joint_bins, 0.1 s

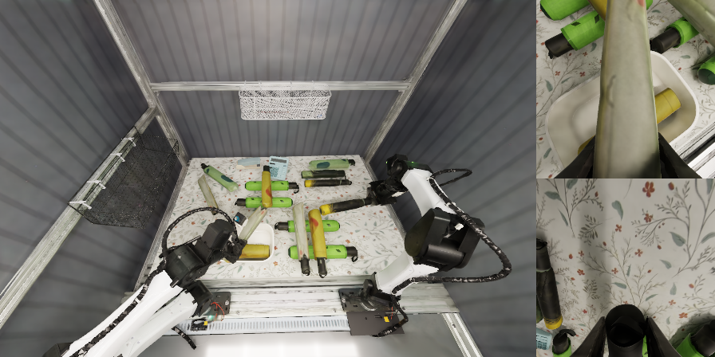R joints -18 101 88 -68 -5 62, 346 -400 135, 16 5 -99, -97 -18 -17, 33. L joints -41 43 41 -49 -4 -5, 178 166 159, 52 -36 -78, -56 -83 0, 43. Camera -53 57 795, 63 -1 -77, -2 -100 -1

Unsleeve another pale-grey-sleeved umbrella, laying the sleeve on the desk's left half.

130 133 133 129 129 132 0 134 127 126 130 126 127 13
